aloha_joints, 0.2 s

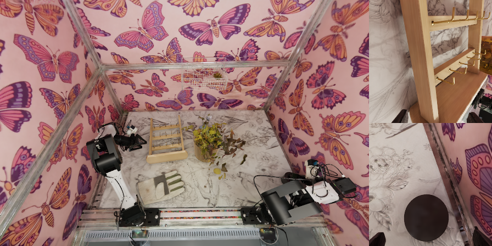R joints -75 65 37 -39 -33 -53, 147 -511 110, 61 -18 -77, -27 -96 1, 90. L joints 23 122 90 -73 48 24, 374 334 100, 15 -75 -64, 4 -64 76, 60. Camera -123 63 904, 64 1 -77, -1 -100 -2
[0.395, 2.131, 1.576, -1.275, 0.846, 0.421, 0.66, -1.308, 1.142, 0.648, -0.675, -0.576, -0.931, 0.99]

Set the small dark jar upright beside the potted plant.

[0.395, 2.131, 1.576, -1.275, 0.846, 0.421, 0.66, -1.240, 1.242, 0.542, -0.455, -0.553, -0.863, 1.00]
